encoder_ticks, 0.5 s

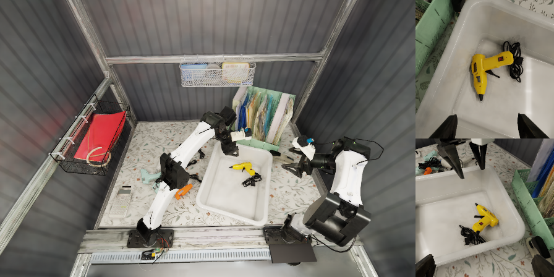R joints -37 74 73 -89 -58 -90, 240 -304 267, 49 69 -53, 82 -58 0, 93. L joints -42 136 149 -81 22 41, 343 -96 201, 0 -52 -86, -100 -5 3, 64. Camera -150 33 875, 64 0 -77, -2 -100 -2
1623,2889,2876,1037,1384,1025,93,1565,3599,3743,1126,2293,2511,64

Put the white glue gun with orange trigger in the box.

1623,2889,2876,1037,1384,1025,93,1678,3445,3494,1146,2216,2704,65
